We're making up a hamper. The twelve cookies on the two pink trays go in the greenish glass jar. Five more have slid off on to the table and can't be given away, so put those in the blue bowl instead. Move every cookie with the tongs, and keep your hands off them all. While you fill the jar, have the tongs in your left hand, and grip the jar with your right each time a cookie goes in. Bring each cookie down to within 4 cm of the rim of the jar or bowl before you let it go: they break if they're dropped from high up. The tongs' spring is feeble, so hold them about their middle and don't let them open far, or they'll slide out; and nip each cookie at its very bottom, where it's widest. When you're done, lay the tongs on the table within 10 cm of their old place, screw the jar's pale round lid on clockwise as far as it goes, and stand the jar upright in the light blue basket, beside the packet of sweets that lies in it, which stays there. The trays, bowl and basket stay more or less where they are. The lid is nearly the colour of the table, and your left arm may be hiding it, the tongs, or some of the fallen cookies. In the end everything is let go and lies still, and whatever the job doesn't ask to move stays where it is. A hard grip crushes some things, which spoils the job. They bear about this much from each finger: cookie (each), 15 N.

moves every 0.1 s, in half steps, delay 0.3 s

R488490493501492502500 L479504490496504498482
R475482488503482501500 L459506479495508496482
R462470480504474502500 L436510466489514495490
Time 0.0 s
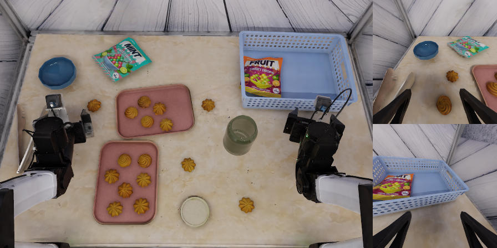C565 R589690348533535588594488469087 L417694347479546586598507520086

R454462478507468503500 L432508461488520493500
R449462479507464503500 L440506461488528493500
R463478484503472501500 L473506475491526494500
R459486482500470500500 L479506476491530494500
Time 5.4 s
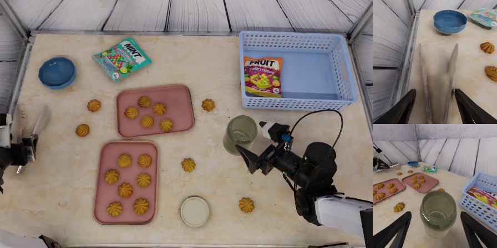C565 R541685328432524570572502569087 L383708335502563578600498499069

R501494516 L509522503
R500494514 L511520502
R500494514 L510514500
R500494514 L510508500
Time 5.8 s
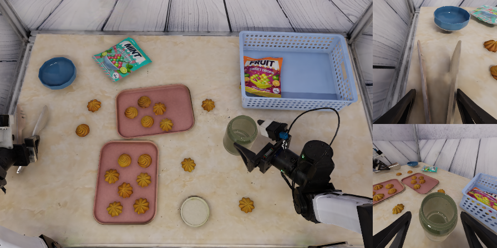C565 R540685329433524570572502569087 L383710335502563578600498499069

R501496512 L512508499
R500498507 L511510498
L512510497
L509508496
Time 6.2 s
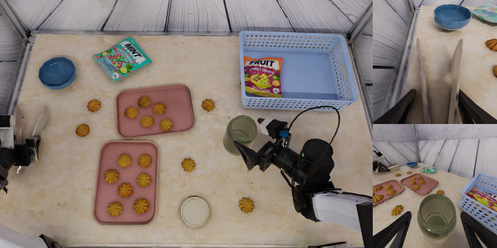C565 R540684330433523570573502569087 L383711336502562578600498499069

L504504499
hold
hold
hold
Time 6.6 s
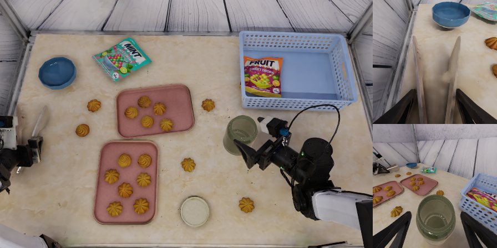C565 R540684330433523571573503568087 L384712335502563578600498499069

R500512500
R499524503
R498532501
R500532500
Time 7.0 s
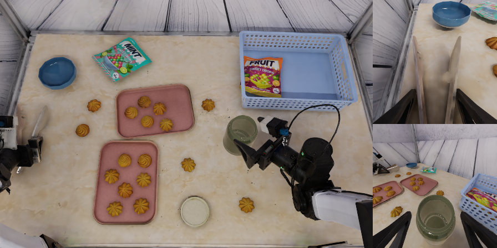C565 R540684331433523571573503568087 L384713335501563578600498500069

R501524497
R501522494
R502514492
R502508489
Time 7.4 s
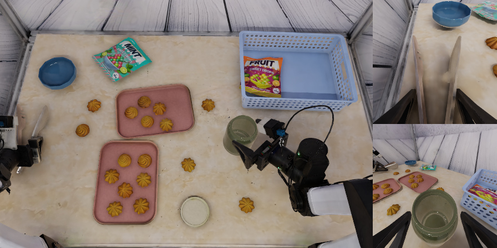C565 R540690332433524570573504568087 L384713335501563578600498499069

R502502489
R502504489
R502508489499500498495 L500500500500500500495
R502508489499500498495 L500500500500500500495
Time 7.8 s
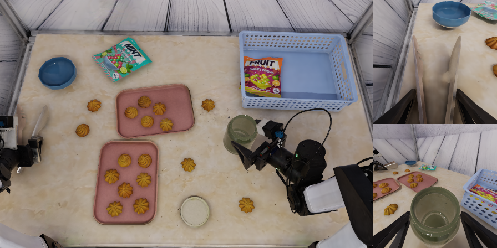C565 R540691332433522571573503568087 L384713335501563578600498499069

R503508491499500498493 L500500500500500500493
R502508492497500499493 L500500500500500500493
R501508494497500499495 L500500500500500500493
R501508497497500499506 L500500500500500500493
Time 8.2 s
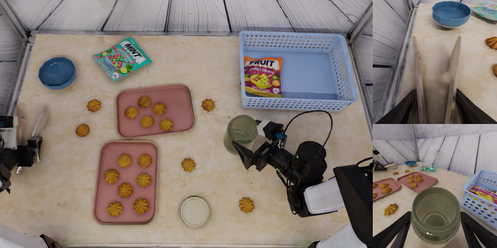C565 R540691332433522571573503568084 L384713335501563578600498499063

R501508497 L500500500500500500493
R501508497 L500500500500500500493
R501508497 L500500500500500500493
R501508497 L500500500500500500493
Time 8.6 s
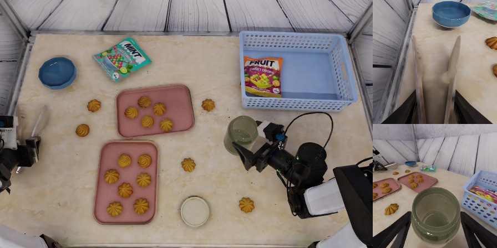C565 R540691331433521571573502568084 L384713335502563578600498499053

R501508497 L500500500500500500493
R501508497
R501508497
R501508497
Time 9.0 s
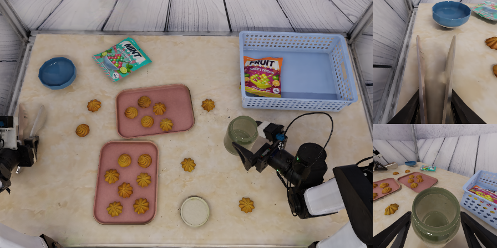C565 R540691331433521571573502568084 L384713336502563578600498499043

R501508497
R501508497
R501508497 L500486500
R501506497 L500472500
R501506497 L500472500
R501506497 L500464500
R499506498 L496456505
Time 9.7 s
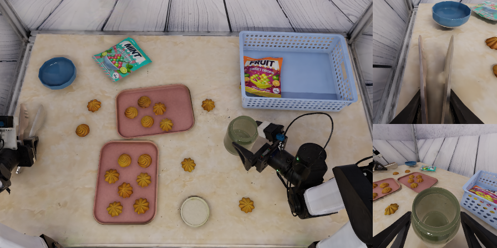C565 R540691331433521571573502568084 L384713335502563577600498499041

R501506497 L494450509505500504500
R499506498 L491448511506500505500
R499506498 L491454511506500505500
R499506498 L492456510506500505500
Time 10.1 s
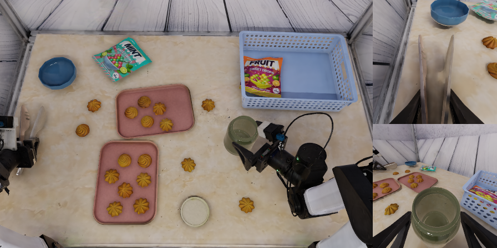C565 R540691331433521571573502568084 L386712334503565576600496500041

R499506498 L492456510506500505500
R501506497 L492454510506500505500
R501506497 L491456511506500505500
R500506500 L491462511506500505500
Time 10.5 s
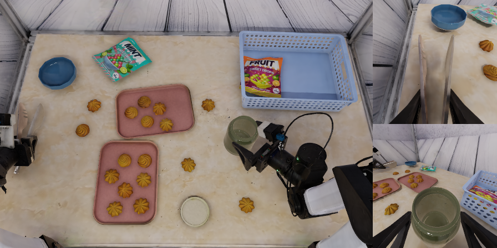C565 R540691331433521571573502568084 L385708334503565576600496500041

R500504500 L492468510506500505500
L492470510506500505500
L491470511507500507500
L491472511507500507500
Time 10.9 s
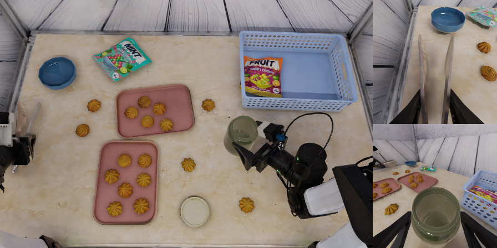C565 R540691331433521571573502568084 L385707334503566575600496500041

L493480507506500505500
L498490504
L498496501
hold
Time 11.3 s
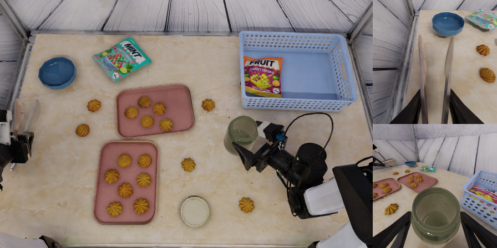C565 R540691331433521571573502568084 L385704335502564577600498500041

hold
L502472499500502500500
L504448495500504500500
L529430471493520500500
L554432444486534500500
L578462423476546497500
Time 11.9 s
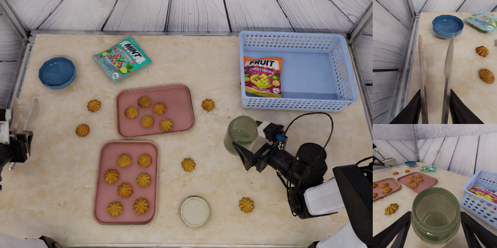C565 R540691331433521571573502568084 L384701335501563577600499500041

L589490410471550493500
L577514421472540490500
L580516421472542490500
L582506422474544494500
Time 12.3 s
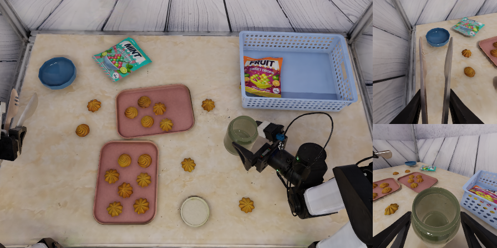C565 R540691331433521571573502568084 L389687331507565576599506486041

L570498435481538494500
L577496435482542495500
L584498431479544495500
L574500442481538494500
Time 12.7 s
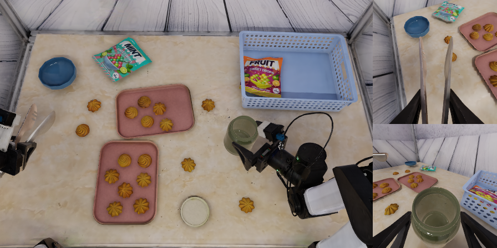C565 R540691331433521571573502568084 L398687322519574565594505467041

L578500437481540496500
L580502433480542499500
L569504441480536499500
L572506436479538502500
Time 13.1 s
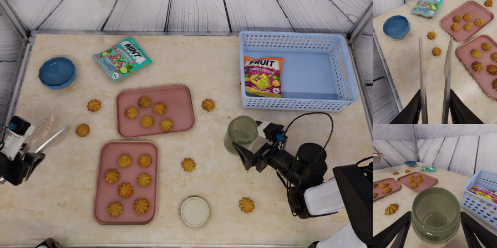C565 R540691331433521571573502568084 L406685315528578556587505450041

L575508432478540503500
L565508439479532502500
L570512435478534503500
L574518430475536505500
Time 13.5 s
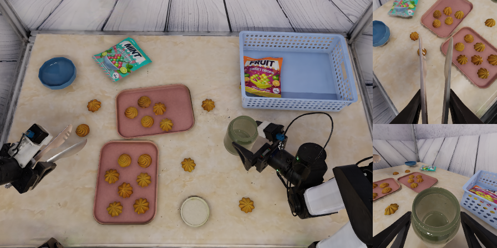C565 R540691331433521571573502568084 L415684309534582546575506434041

L567518435475530503500
L568524429473530504500
L570530425473532506500
L564532430473528506500
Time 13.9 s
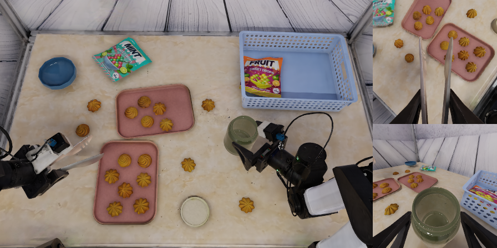C565 R540691331433521571573502568084 L425682304536585537560509421041

L564534430474526508500
L561536429472524509500
L557536434473522511500
L547538441475516510500
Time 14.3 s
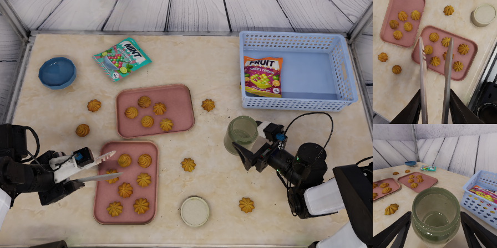C565 R540691331433521571573502568084 L436683299537589527543510410041

L533542449476510511500
L527542455479508512500
L520538462482506510500
L513534467484504509500
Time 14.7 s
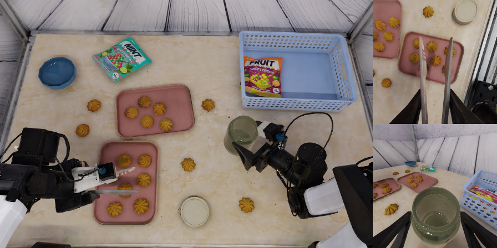C565 R540691331433521571573502568084 L446685293536592517527508404041

L505530472486500507500
L501530473486498507500
L497532475485498506500
L499536474485500506500
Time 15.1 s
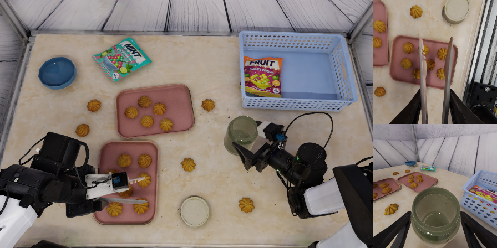C565 R540691331433521571573502568084 L451688290534593513520507402041

L499538474485500506500
L501538473485502506500
L497534475485500506500
L494528477485498506500
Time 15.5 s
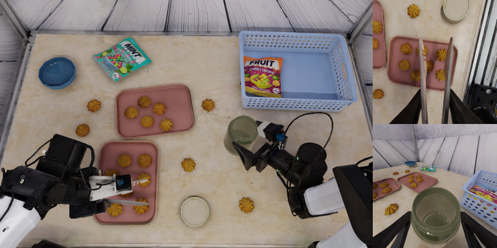C565 R540691331433521571573502568084 L452690289533593513519507402041

L491524477485498506500
L491524477485498506500
L492524474485498506500
L492524474485498506500
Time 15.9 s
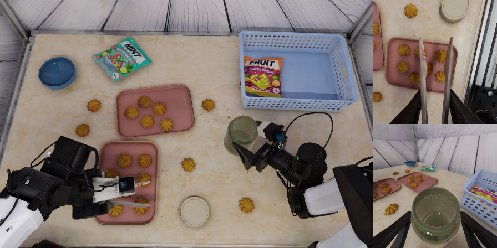C565 R540691331433521571573502568084 L453691289533593513518507402041

L491520477486498505500
L493512483491498504500
L495506489494498502500
L497504492
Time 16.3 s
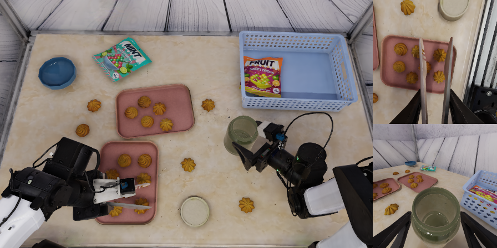C565 R540691331433521571573502568084 L453693288532594510518504402041

L499502496
hold
hold
hold
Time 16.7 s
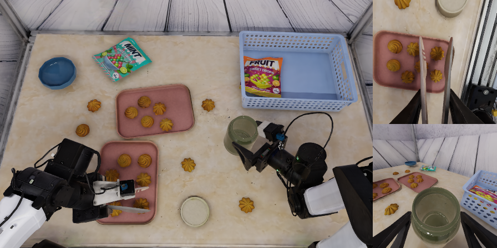C565 R540691331433521571573502568084 L452694286531595508519502402041

L508510497
L514518495
L515516497
L511514505
L508514512
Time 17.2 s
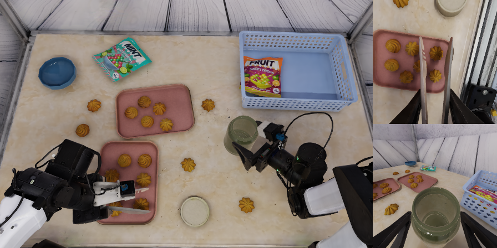C565 R540691331433521571573502568084 L453695285531595506519500402041

L505518511
L505512511
L505510514
L505512514
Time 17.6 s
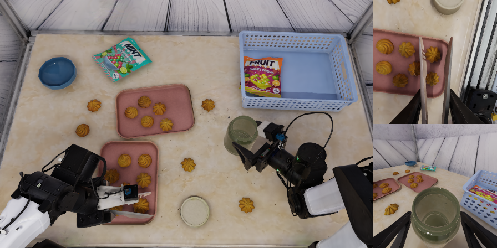C565 R540691331433521571573502568084 L454698284530595505519499402041

L505516511
L504512509
L505506511
L505500511
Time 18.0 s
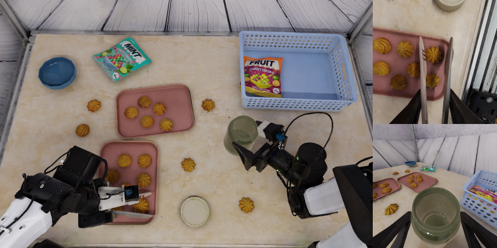C565 R540691331433521571573502568084 L454701284530595505519499402041

L505498511
L503498508
L503500508
L503500508
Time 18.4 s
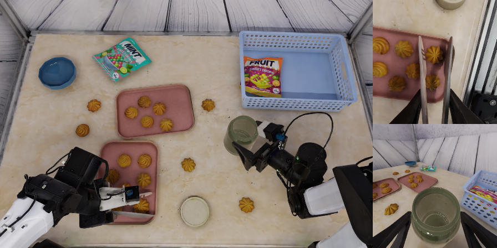C565 R540691331433521571573502568084 L454702284531595506519500402041

L502500506
hold
hold
hold
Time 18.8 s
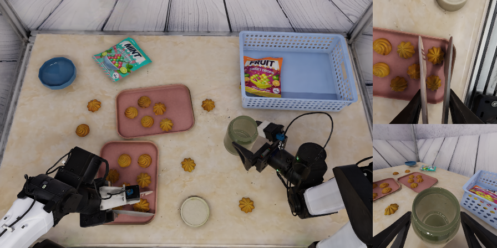C565 R540691331433521571573502568084 L454702285531595507519501402041

hold
L499500498498502501495
L499500498498502501495
L500500500500500500494
L500498500500500500494
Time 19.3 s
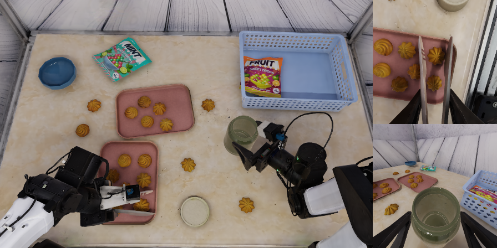C565 R540691331433521571573502568084 L454702285531595507519501402040

L500498500500500500494
L500498500500500500494
L500498500500500500495
L500498500500500500495
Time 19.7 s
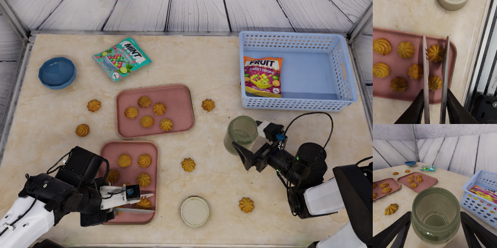C565 R540691331433521571573502568084 L454702285531595507519501402033

L500498500500500500507
hold
hold
hold
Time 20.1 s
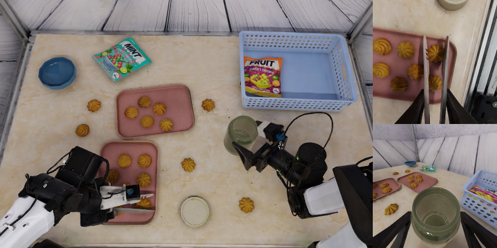C565 R540691331433521571573502568084 L454702285531595507519501402032

L500472500
L501446502
L526412514504490495500
L550392524505480489500
L578398529503464486500
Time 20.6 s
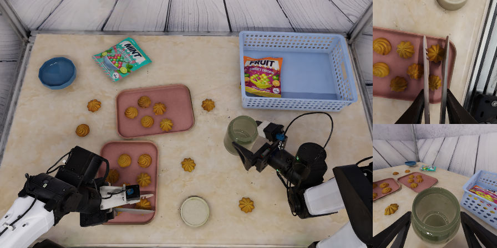C565 R540691331433521571573502568084 L454701285530595506519500402032

L591410537499450484500
L589436538497446485500
L582450546498444487500
L575454550504446485500
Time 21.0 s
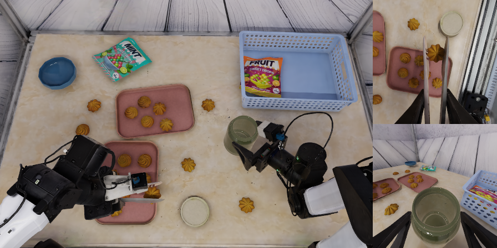C565 R540691331433521571573502568084 L463685288535593512524504403032

L579452555509448484500
L584452559512450482500
L588452561512450482500
L587452567512456482500
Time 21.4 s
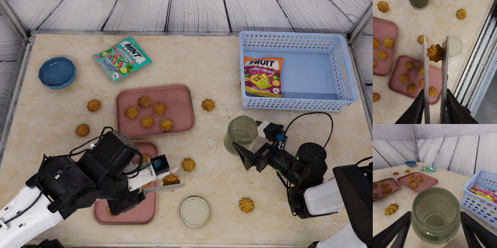C565 R540691331433521571573502568084 L476678291535592517543500410032

L586452569513460484500
L587452571515464483500
L567460559514472485500
L565462560511480488500
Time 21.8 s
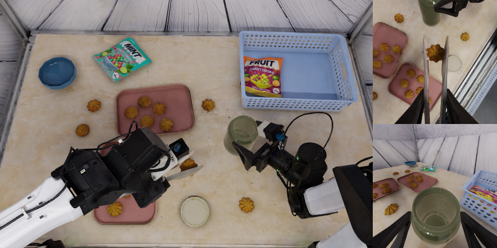C565 R540691331433521571573502568084 L488673296535591525558500419032

L565460567510486490500
L577458573509490492500
L558468557508492494500
L554478555507494495500
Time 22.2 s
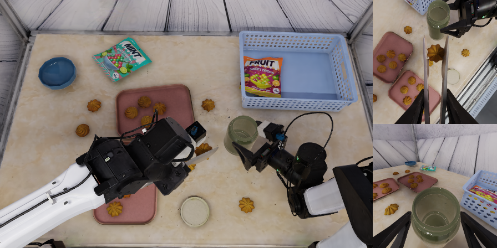C565 R540691331433521571573502568084 L498669303535589531566500425032

L556482557505494497500
L567482566505494497500
L556484554505496497500
L548496542505496497500
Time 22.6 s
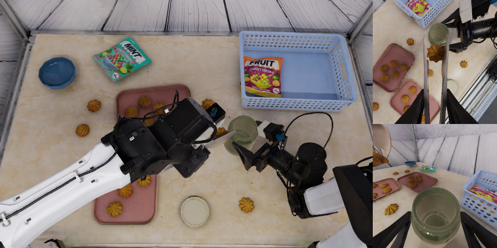C565 R540691331433521571573502568084 L508665311536588533567500426032

L543504534503496498500
L544508533505496497500
L543508534505496497500
L536504528505496497500
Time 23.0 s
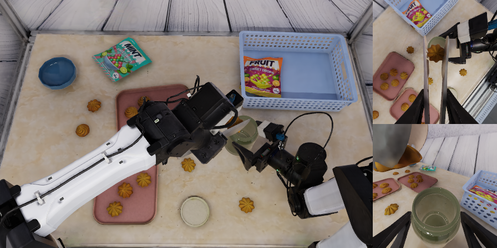C565 R540691331433521571573502568084 L516664317536588533567500426032

L534496525507496495500
L526498521507496495500
L521504517507494495500
L520510518507494495500
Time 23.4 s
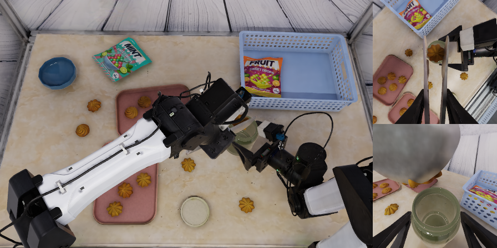C565 R540691331433521571573502568084 L521667321535588532567500426032

L520514518507494495500
L521518520507496495500
L520518518507496495500
L517516518505496497500
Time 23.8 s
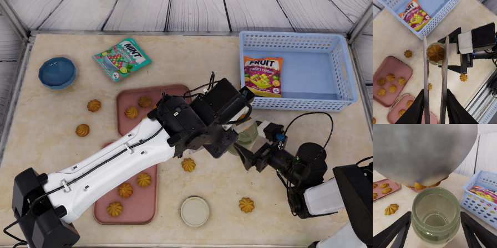C565 R540691331433521571573502568084 L522667321535588532568500426032

L516512516505496497500
L514510517505496497500
L514508517507496495500
L514508517507496495500
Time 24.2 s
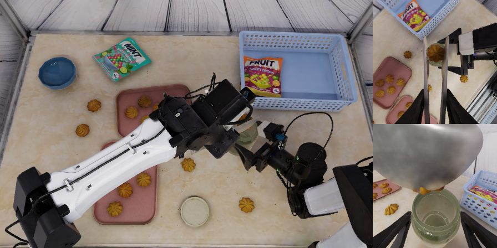C565 R540691331433521571573502568084 L523668321535588532568500426032

L512508514505496497500
L508506509
L503502505
hold
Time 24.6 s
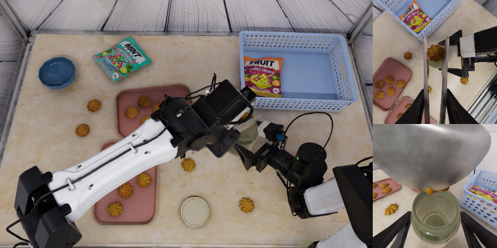C565 R540691331433521571573502568084 L524669322536587534568500427032

hold
hold
hold
L503498498
